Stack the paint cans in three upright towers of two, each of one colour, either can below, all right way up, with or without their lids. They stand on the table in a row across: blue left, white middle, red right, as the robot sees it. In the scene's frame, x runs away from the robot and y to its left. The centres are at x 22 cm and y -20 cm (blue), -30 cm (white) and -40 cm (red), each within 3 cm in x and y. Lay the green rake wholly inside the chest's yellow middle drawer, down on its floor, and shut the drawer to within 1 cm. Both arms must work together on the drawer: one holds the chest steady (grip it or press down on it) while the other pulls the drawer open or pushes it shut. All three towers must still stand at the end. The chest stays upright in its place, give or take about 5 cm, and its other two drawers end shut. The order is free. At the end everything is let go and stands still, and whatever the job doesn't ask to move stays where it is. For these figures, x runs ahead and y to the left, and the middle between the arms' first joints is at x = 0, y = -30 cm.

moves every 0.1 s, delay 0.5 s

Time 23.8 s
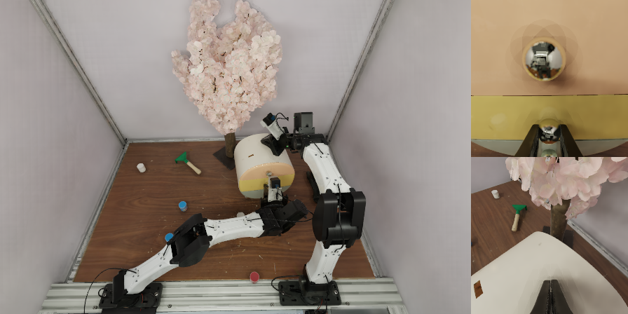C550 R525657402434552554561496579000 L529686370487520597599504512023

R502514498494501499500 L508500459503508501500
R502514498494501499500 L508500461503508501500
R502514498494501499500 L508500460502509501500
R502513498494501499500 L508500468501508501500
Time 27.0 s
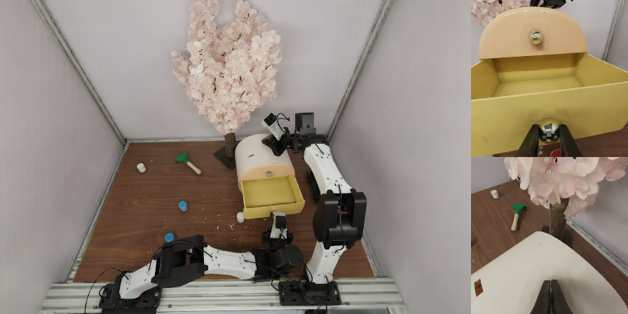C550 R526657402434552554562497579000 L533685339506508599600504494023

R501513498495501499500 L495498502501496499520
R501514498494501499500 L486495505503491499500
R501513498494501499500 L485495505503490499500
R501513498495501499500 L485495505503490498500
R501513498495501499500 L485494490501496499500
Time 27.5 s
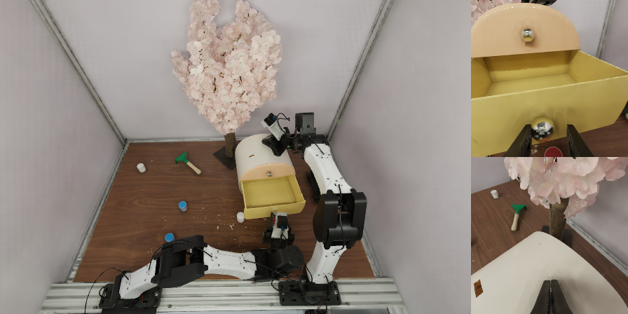C550 R526657402434552554562497579000 L538687338516511598599504484056

R501514498494501499500 L486494475499502499500
R501513498494501499500 L488494474498503499500
R501513498495501499500 L478490476497503498500
R501513498495501499500 L466490484497502497500
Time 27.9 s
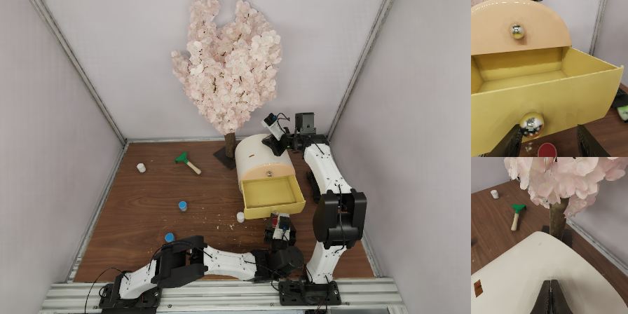C550 R526657402434552554562497579000 L537687337515511598599505484056

R501514498494501499500 L454494489496501498500
R501513498495501499500 L451495494497499498500
R501513498495501499500 L452496496497498497500
R501513498495501499500 L451498497498497497500
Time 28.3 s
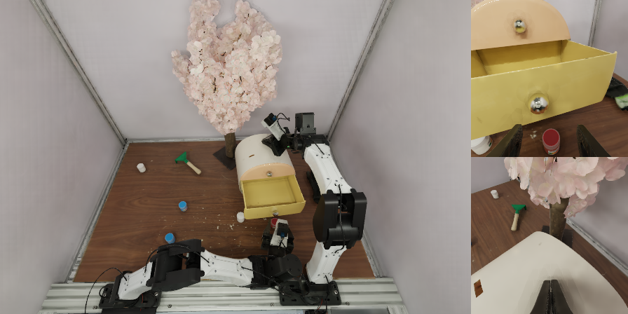C550 R526657402434552554562497579000 L536688330520514597598506479056

R501513498495501499500 L464498498499497497500
R501513498495501499500 L464498500499497497500
R501514498494501499500 L460499501498497498500
R501514498494501499500 L450500502498496498500
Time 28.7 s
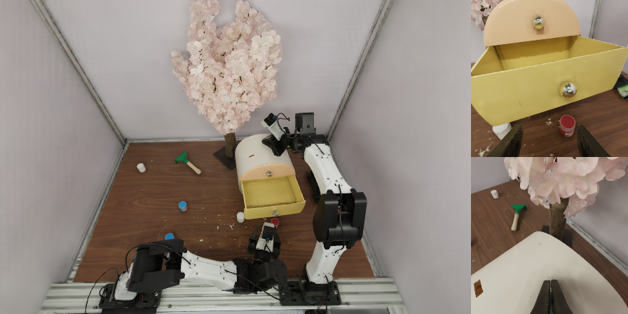C550 R526657402434552554562497579000 L521687328522518596597506477056

R501513498495501499500 L462496503499496497500
R501513498495501499500 L463498509498494497500
R501513498494501499500 L461502514498493498500
R501513498495501499500 L451505518497491499500
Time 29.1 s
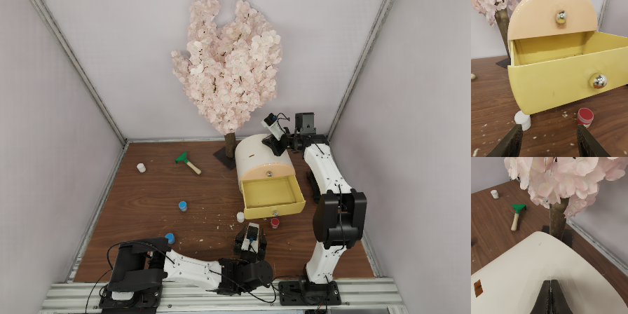C550 R526657402434552554562497579000 L510689327522521595597505476056

R501514498495501499500 L460502516498492499500
R501513498495501499500 L464501519498491497500
R501513498494501499500 L465504524497490497500
R501514498494501499500 L459507531496488498500
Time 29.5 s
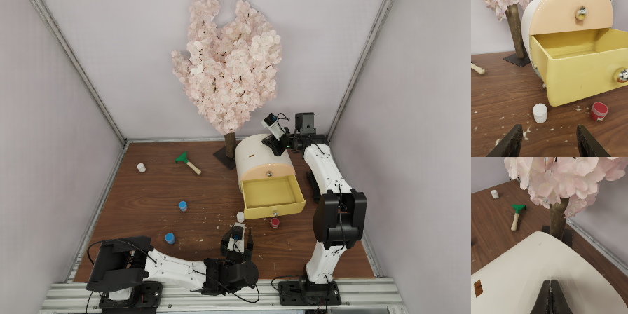C550 R526657402434552554562497579000 L500689327521524595597503477056

R501513498494501499500 L467505524497490498500
R501513498495501499500 L471504525497490498500
R501513498495501499500 L473505529497489497500
R501514498494501499500 L470506536496487497500
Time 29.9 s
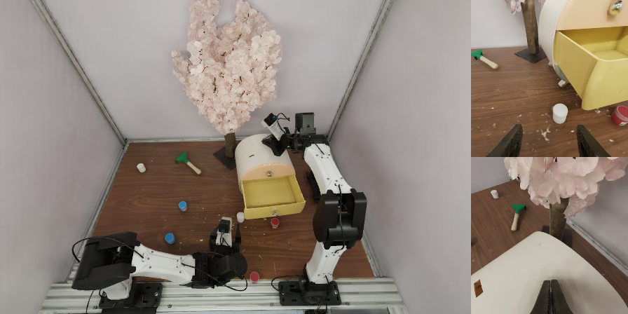C550 R526657402434552554562497579000 L490690333516528595599500484056

R501513498494501499500 L474504529497489498500
R501513498495501499500 L479504528497489497500
R501514498494501499500 L481504531497489497500
R501514498494501499500 L479504538496486496500
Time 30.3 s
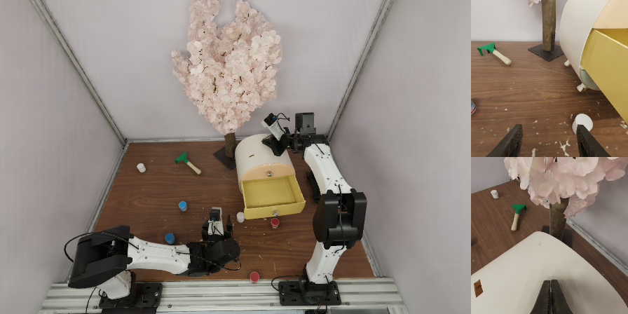C550 R526657402434552554562497579000 L482692341508532594600497493056

R501513498494501499500 L481505530497488498500
R501513498495501499500 L481508528496489498500
R501513498495501499500 L480509530495489498500
R501513498494501499500 L478509537495487498500
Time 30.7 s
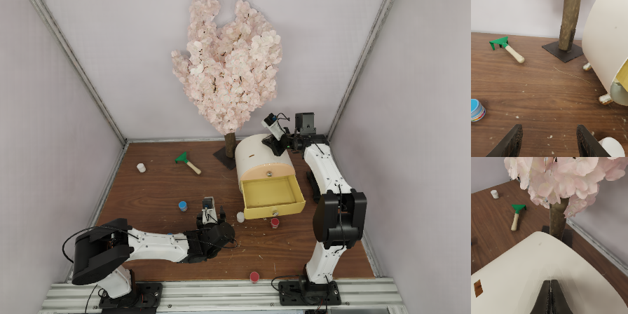C550 R526657402434552554562497579000 L475693351499537593600493504056

R501513498494501499500 L480507531496488499500
R501513498495501499500 L481508528496489499500
R501513498494501499500 L480509529495488499500
R501513498494501499500 L477510536494486498500
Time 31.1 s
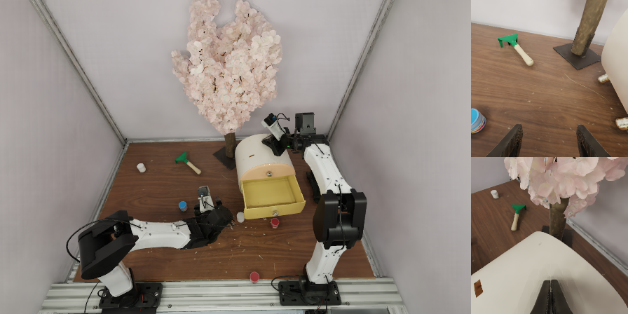C550 R526657402434552554562497579000 L470695362491542591598490515056

R501513498494501499500 L478508529496488499500
R501514498494501499500 L477509527495488500500
R501513498495501499500 L477510528494488500500
R501513498494501499500 L477510536494486499500
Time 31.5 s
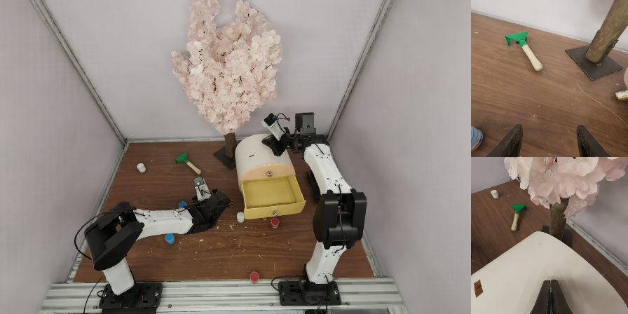C550 R526657402434552554562497579000 L466696372483546587596487525056

R501514498494501499500 L477509527495488500500
R501513498495501499500 L475511525494488500500
R501513498494501499500 L476512525493488500500
R501514498494501499500 L475512534493486499500
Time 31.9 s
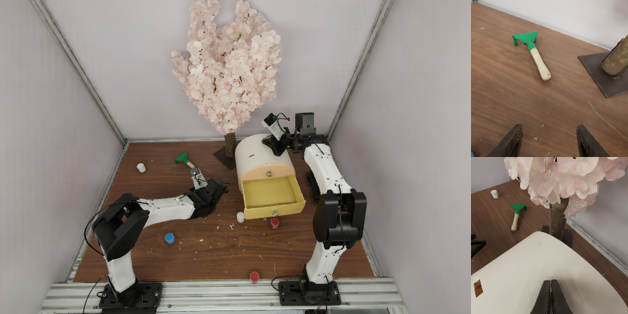C550 R526657402434552554562497579000 L461698383476552582592486536056

R501513498494501499500 L476511525494488501500
R501513498495501499500 L474512523493488501500
R501513498494501499500 L474513523492487501500
R501513498494501499500 L475512530493486500500
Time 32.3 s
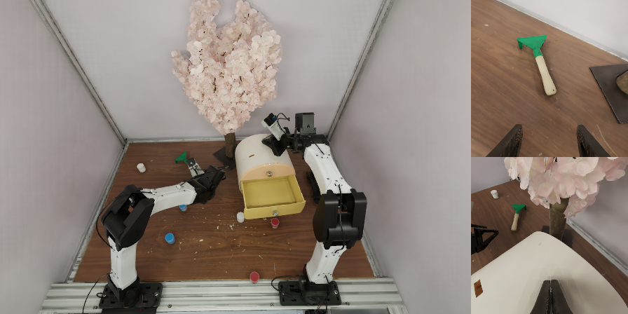C550 R526657402434552554562497579000 L456699394469557576587484546056

R501513498495501499500 L475512522493488501500
R501514498494501499500 L474514515493489502500
R501513498494501499500 L478513511493490503500
R501513498494501499500 L482511512494491502500
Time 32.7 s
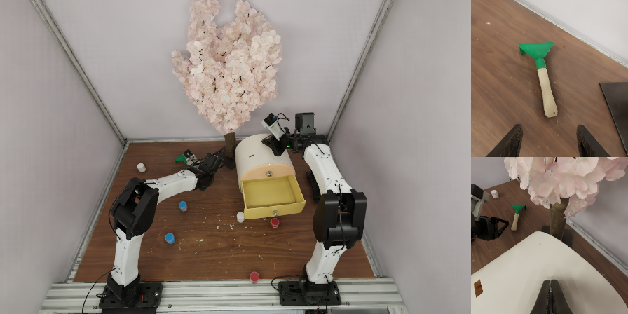C550 R526657402434552554562497579000 L451701404464562570581484556056

R501513498494501499500 L481511510494492503500
R501513498494501499500 L480511506494492503500
R501513498495501499500 L481510504495493503500
R501513498495501499500 L483510503495493503500
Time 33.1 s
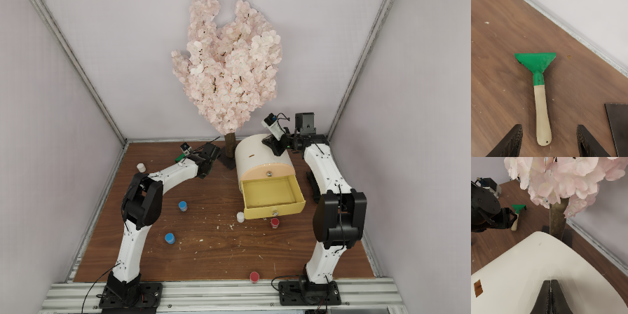C550 R526657402434552554562497579000 L447702413460566564575484564056

R501513498494501499500 L484510503496494504500
R501513498494501499500 L485510504496494504500
R501513498494501499500 L484510504496494504500
R501513498495501499500 L485509502497494504500
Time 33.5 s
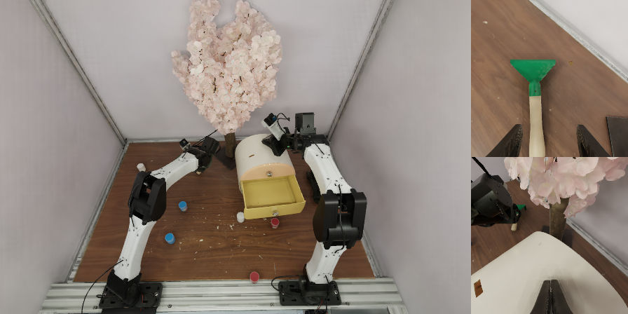C550 R526657402434552554562497579000 L445703418458568560572484568056

R501513498494501499500 L485509499497495504500
R501513498494501499500 L487508496497496504500
R501513498494501499500 L488507497498496504500
R501513498495501499500 L489507498499496504500
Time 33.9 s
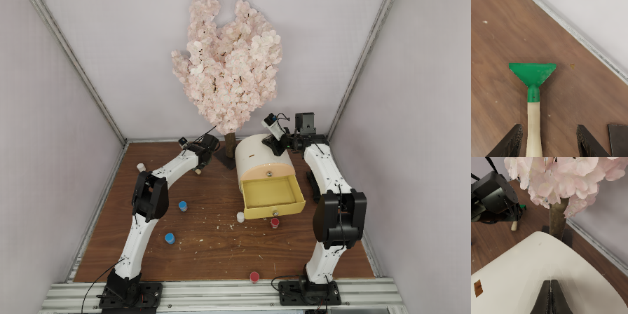C550 R526657402434552554562497579000 L444703420457570557570485570056

R501513498495501499500 L489506498499496504500
R501513498494501499500 L489505499499497504500
R501514498494501499500 L491503499500497504500
R501513498495501499500 L493499500501498503500
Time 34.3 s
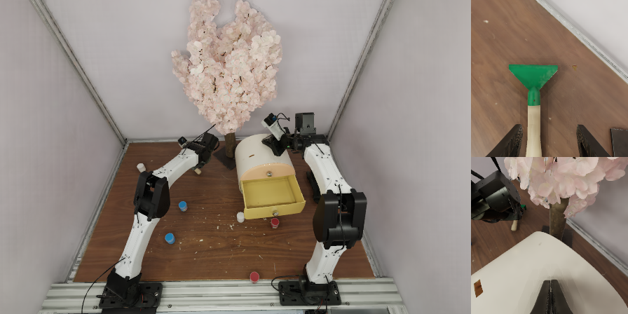C550 R526657402434552554562497579000 L443704420457571556569486571056

R501514498494501499500 L497497500
R501513498494501499500 L499498500
R501513498494501499500
R501513498495501499500
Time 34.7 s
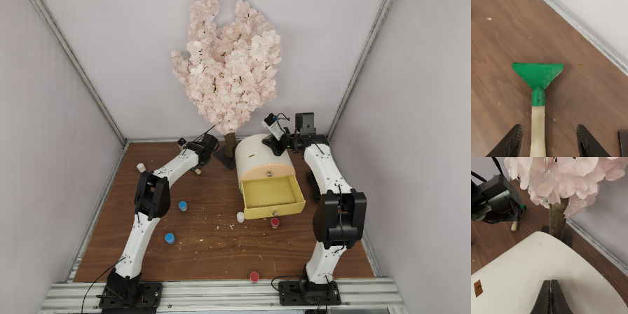C550 R526657402434552554562497579000 L441706420454571553568489573056

R501513498495501499500
R501514498494501499500
R501513498494501499500 L496514503500499500495
R501514498494501499500 L490527506500498500495
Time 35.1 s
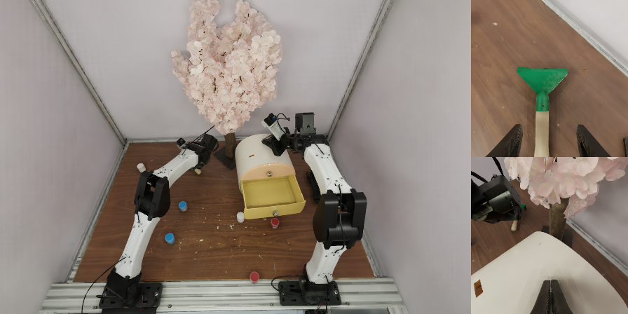C550 R526657402434552554562497579000 L440706420452570553567489574056

R501513498495501499500 L488531506500498500492
R501513498495501499500 L489533504499499500492
R501514498494501499500 L495527502499500500492
R501513498495501499500 L500516502500501500492
R501514498494501499500 L503510502500501500492
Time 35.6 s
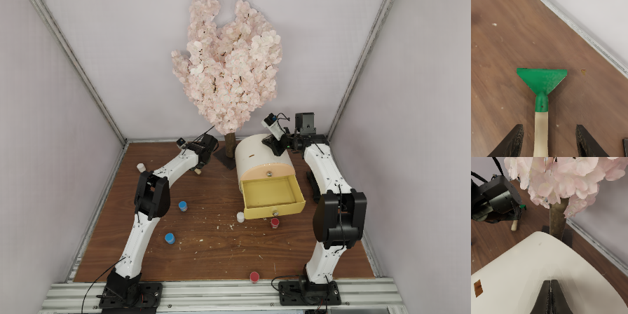C550 R526657402434552554562497579000 L439707421452569554567488574052

R501514498494501499500 L503508501499501500492
R501513498495501499500 L502508500498501500492
R501513498495501499500 L502507500499501500492
R501514498494501499500 L502505500499501500492
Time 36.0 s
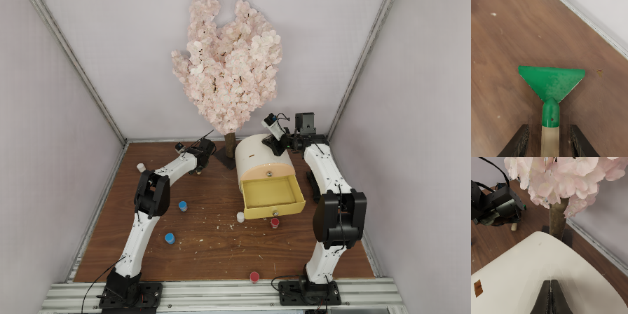C550 R526657402434552554562497579000 L436714421451569553565489575040

R501513498494501499500 L502503500499501500492
R501513498495501499500 L502503500499501500492
R501513498495501499500 L502502500499501500492
R501514498494501499500 L501501500499501500492
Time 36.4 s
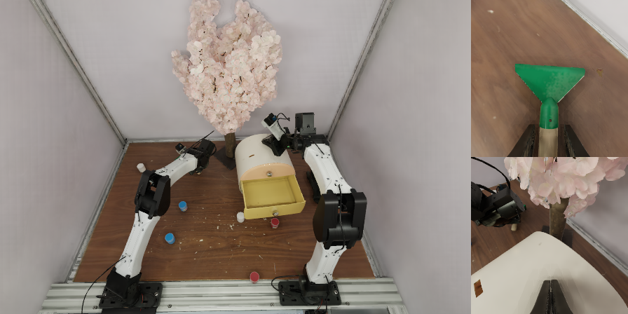C550 R526657402434552554562497579000 L436715421451569553565489575028

R501514498494501499500 L501501500499501500495
R501514498494501499500 L501501500499501500495
R501513498495501499500 L503484495500503500506
R501513498495501499500 L504467490500504500500
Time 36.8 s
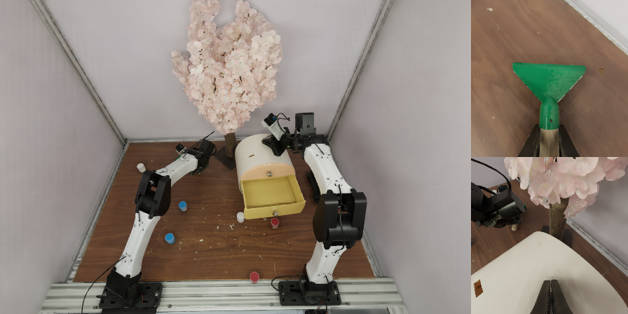C550 R526657402434552554562497579000 L436716421451569553565489575019

R501514498494501499500 L511455474500512502500
R501513498495501499500 L518443459501518503500
R501513498494501499500 L528433451504524502500
R501513498495501499500 L528439474509519498500
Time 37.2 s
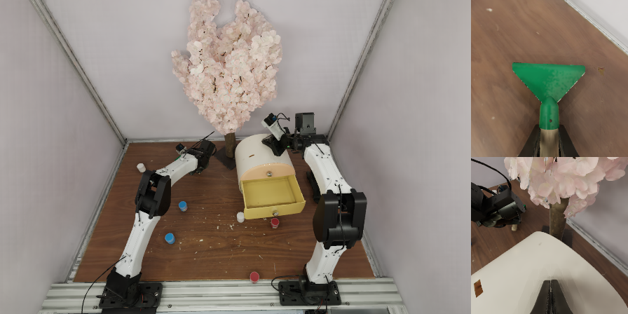C550 R526657402434552554562497579000 L436716422451569553565489575018

R501513498495501499500 L528443476510520498500
R501513498494501499500 L525452471508521499500
R501513498495501499500 L524454455504524502500
R501513498495501499500 L530444452505526501500
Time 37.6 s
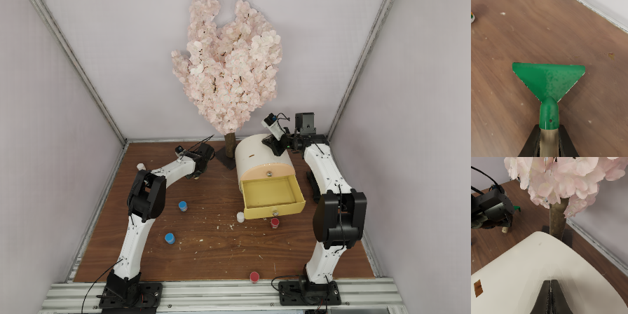C550 R526657402434552554562497579000 L438709408454571554575499566018

R501513498494501499500 L535437453507528500500
R501513498494501499500 L532440451507528500500
R501513498495501499500 L528446450505527502500
R501513498495501499500 L527450449504527502500
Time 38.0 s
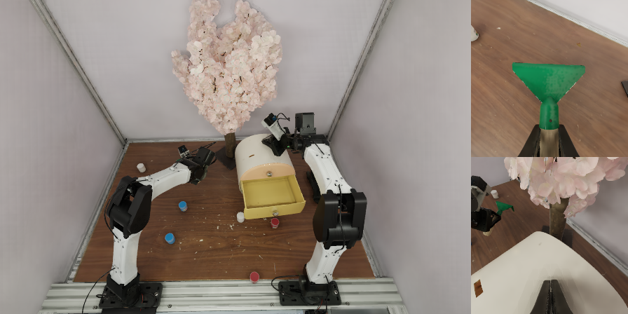C550 R526657402434552554562497579000 L444698397465569564588500548018

R501514498494501499500 L527453448503527503500
R501514498494501499500 L527457447502527504500
R501514498494501499500 L529460449502527504500
R501513498495501499500 L529466456501525504500
